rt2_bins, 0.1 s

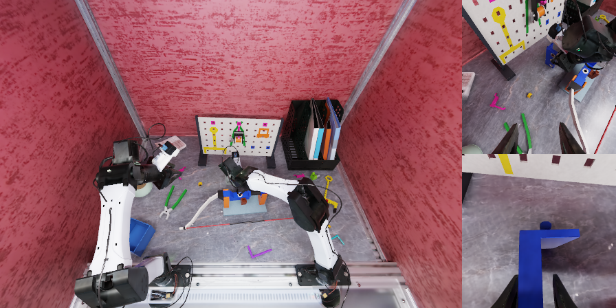R 417 26 73, 64 3 -77, 7 -100 2, 34. L 290 255 295, 55 -54 -64, -71 -70 -1, 44. Camera -111 64 879, 63 -2 -77, -1 -100 2

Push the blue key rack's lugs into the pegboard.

0 128 128 128 128 128 128 164 128 128 128 128 128 128 140
